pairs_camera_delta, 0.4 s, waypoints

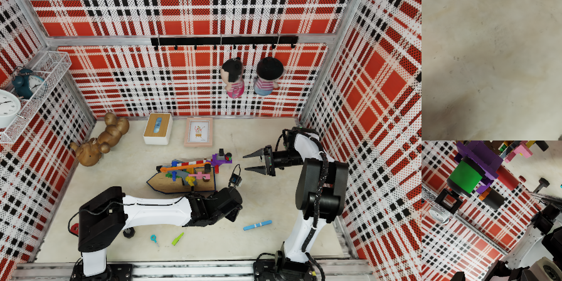R 130 80 790, -97 14 22, 16 99 5, 40. L 85 224 827, 47 3 88, 82 37 -44, 30. Camera 879, -1 -64 -77

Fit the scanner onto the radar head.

R: position x=-5 y=+8 z=-10 rotation rx=+16.6 ry=-1.5 rz=-3.9 grip=+1 | L: position x=+13 y=+25 z=-5 rotation rx=+0.9 ry=+6.6 rz=+10.7 grip=-1
